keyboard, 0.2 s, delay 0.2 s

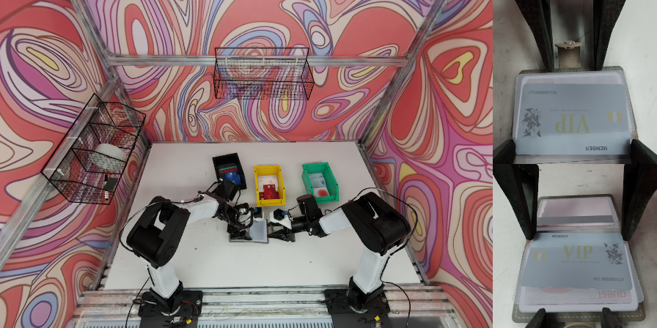R 94 862 375, -89 45 0, 3 6 100, 42. L 12 847 381, 63 77 -6, -6 -3 -100, 85. Camera 878, 0 77 64, 100 0 0

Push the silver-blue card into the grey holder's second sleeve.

R> d2 f5 L> x6
